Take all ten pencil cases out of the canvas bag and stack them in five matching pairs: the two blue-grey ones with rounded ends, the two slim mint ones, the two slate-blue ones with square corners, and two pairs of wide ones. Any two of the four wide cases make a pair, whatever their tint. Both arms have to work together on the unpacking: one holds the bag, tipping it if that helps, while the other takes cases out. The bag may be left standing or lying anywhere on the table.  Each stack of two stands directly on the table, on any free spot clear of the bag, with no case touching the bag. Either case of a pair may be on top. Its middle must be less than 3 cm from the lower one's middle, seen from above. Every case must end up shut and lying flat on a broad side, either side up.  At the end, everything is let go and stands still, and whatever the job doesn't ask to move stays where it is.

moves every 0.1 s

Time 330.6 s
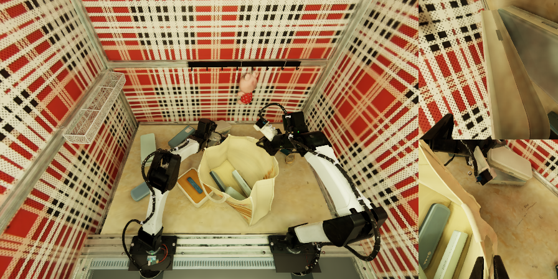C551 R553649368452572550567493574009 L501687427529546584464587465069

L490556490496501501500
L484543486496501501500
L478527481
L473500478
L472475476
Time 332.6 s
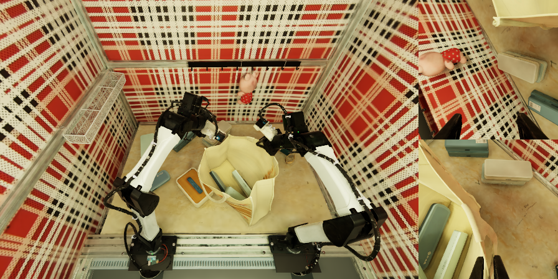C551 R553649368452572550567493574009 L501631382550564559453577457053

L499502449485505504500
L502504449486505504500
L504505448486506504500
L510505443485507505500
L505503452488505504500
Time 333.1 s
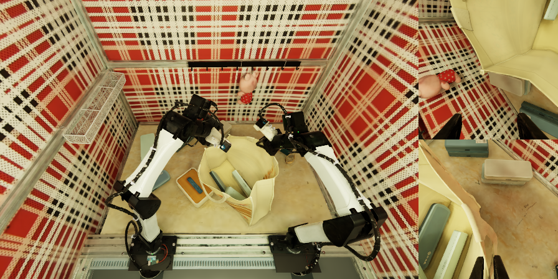C551 R553649368452572550567493574009 L508629366553570548446571456053

L505516461487504506500
L506535468484504509500
L511545469482505511500
L508542474484503510500
L508549480483503511500
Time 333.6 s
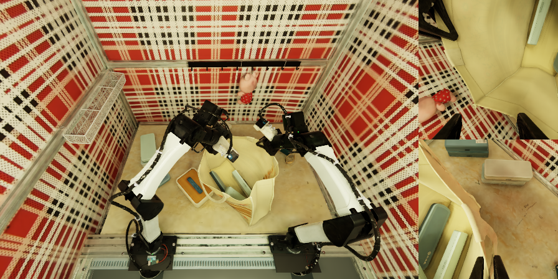C551 R553649368452572550567493574009 L515634357553576537439565455053

L506552483483502512500
L509556483483503512500
L507549483485503511500
L506549484485503510500
L507547486486503509500
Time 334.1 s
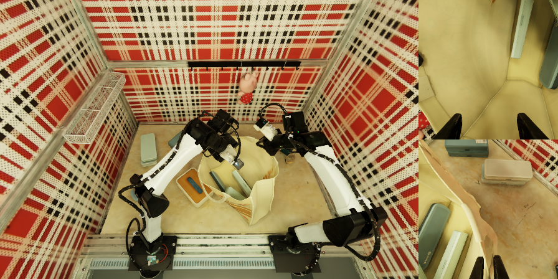C551 R553649368452572550567493574009 L521648355547584527431554451053

L510553485485503510500
L508546485486503509500
L509547484486503508500
L508546484486503508500
L510551483485504508500
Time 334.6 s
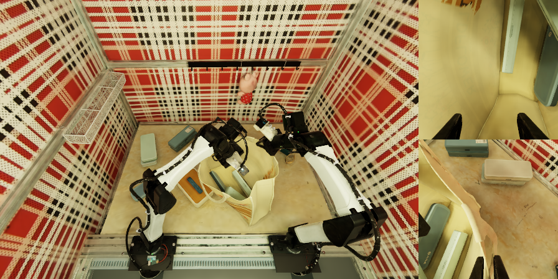C551 R553649368452572550567493574009 L527662354542589518425545450053

L507545483486503507500
L506547482486503508500
L507546481486503508500
L509548480486504508500
L506544480486503507500
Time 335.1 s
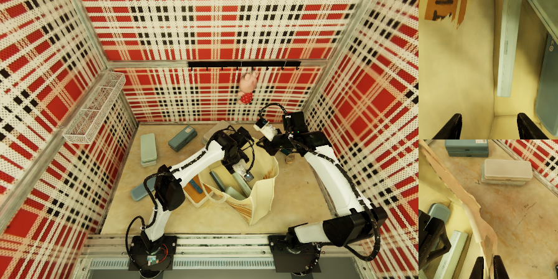C551 R553649368452572550567493574009 L534677352537593509421536451053

L503539480487502507500
L500533480487502506500
L499531480488502506500
L498530480488501507500
L496527481488501507500
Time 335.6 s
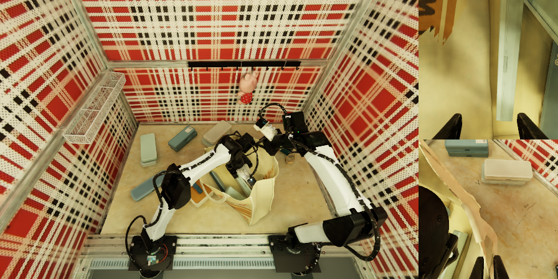C551 R553649368452572550567493574009 L538686350535594503418532452053

L495524481489501506500
L494520482489501506500
L494516483490500505500
L494517483490500505500
L494517483490500505500
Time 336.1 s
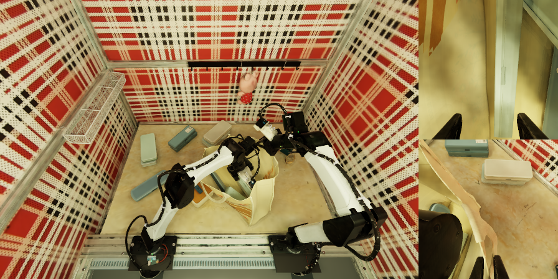C551 R553649368452572550567493574009 L540690349533594500417529452053

L493515484491500505500
L491513484491500505500
L490511484491500505500
L489510485491500505500
L489510485491500505500
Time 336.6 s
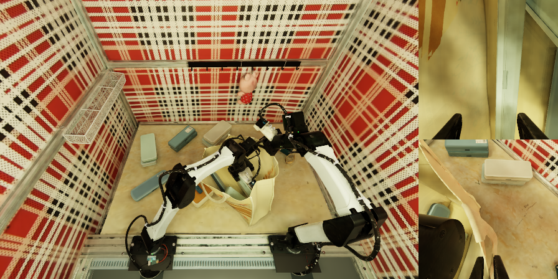C551 R553649368452572550567493574009 L541691349533594500417529452053

L489510485491500505500
L490509486492500505500
L490508489493500505500
L492507492495500504500
L494504495497500503500
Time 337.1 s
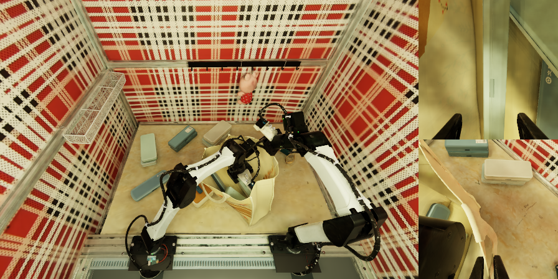C551 R553649368452572550567493574009 L539693346530595493416523451053

L497501498
hold
hold
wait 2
L502506502
L503512502502500500500
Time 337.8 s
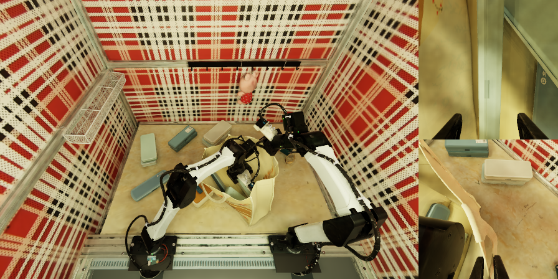C551 R553649368452572550567493574009 L538694345529595492416521450053

L504517502
L507519502
L508512504503500498500
L509511504503500498500
L508510504503500498500
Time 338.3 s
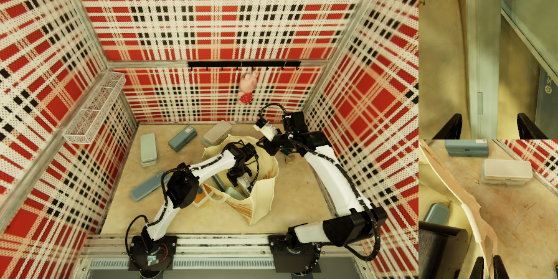C551 R553649368452572550567493574009 L538700344528596491416520450053

L508511503503500499500
L507509502503500499500
L507508502503500499500
L506508503503500499500
L506509504503500499500
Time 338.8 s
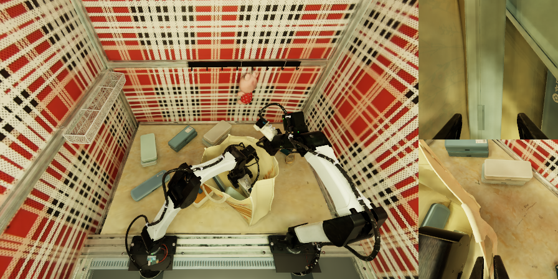C551 R553649368452572550567493574009 L540703344529595491416521450053

L506510504
L506508503
L505505503
L504502503
L503501503
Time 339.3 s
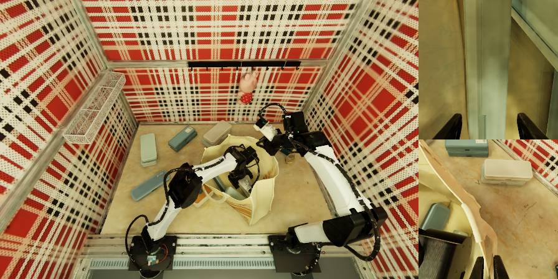C551 R553649368452572550567493574009 L541705344529595491416521450053

L503501503
L502502503
L502501502
L501501502
L500500502
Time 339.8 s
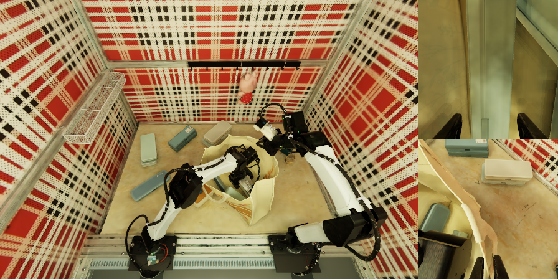C551 R553649368452572550567493574009 L541705344529595493416522450053

hold
hold
hold
hold
hold
L500500500500500500460
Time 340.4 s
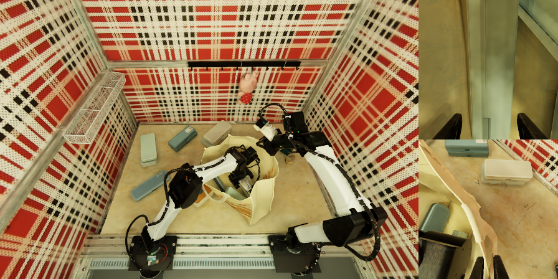C551 R553649368452572550567493574009 L541705345529595494416522451053

L500499500500500500460
L500499500500500500466
L500499500500500500476
L500499500500500500475
L500499500500500500475
L501488501
